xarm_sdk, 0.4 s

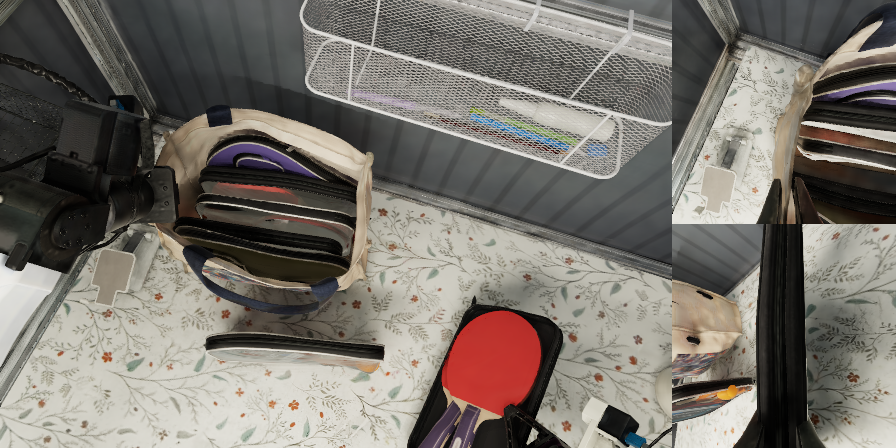R 399 -228 142, 70 41 -58, -9 -76 -64, 17. L 518 336 247, 53 21 -82, 35 -94 -1, 8. Camera 322 24 779, 39 10 -92, 31 -95 3
right.set_servo_cartesian([398.7, -228.4, 142.4, -132.2, -30.0, -35.5])
right.set_gripper_position(157)
left.set_servo_cartesian([518.5, 335.6, 247.1, -179.3, -34.9, 20.3])
left.set_gripper_position(73)

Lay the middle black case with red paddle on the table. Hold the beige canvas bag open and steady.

right.set_servo_cartesian([457.2, -220.8, 164.2, -117.7, -27.8, -60.2])
right.set_gripper_position(1)
left.set_servo_cartesian([518.5, 335.6, 247.1, -179.2, -34.9, 20.2])
left.set_gripper_position(0)
